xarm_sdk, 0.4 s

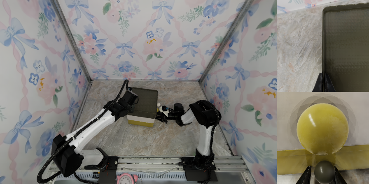R 327 -67 28, 17 95 -27, 98 -19 -5, 36. L 308 151 223, 68 -2 -73, -15 -98 -11, 5. Camera -112 85 859, 64 -1 -77, 0 -100 1
right.set_servo_cartesian([327.1, -66.7, 27.5, -168.8, -74.0, 68.0])
right.set_gripper_position(335)
left.set_servo_cartesian([307.6, 150.7, 223.2, -171.7, -42.6, -14.2])
left.set_gripper_position(43)

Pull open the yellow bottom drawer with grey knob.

right.set_servo_cartesian([333.2, -60.9, 35.7, -175.5, -75.6, 74.6])
right.set_gripper_position(246)
left.set_servo_cartesian([306.3, 150.5, 221.3, -172.7, -42.2, -13.4])
left.set_gripper_position(0)
